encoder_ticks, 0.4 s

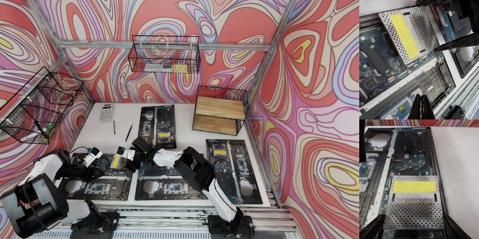R joints 55 131 88 4 -27 -20, 270 223 48, 3 83 -56, 100 -3 0, 77. L joints 35 78 44 -68 36 62, 189 315 80, 21 -58 -79, -41 -78 47, 0. Camera -85 -71 846, 64 1 -77, 2 -100 1
2678,3544,3052,2095,1736,1822,77,2452,2933,2548,1272,2459,2750,0

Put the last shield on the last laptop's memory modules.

2685,3556,3048,2106,1723,1819,67,2454,2955,2547,1239,2460,2767,0
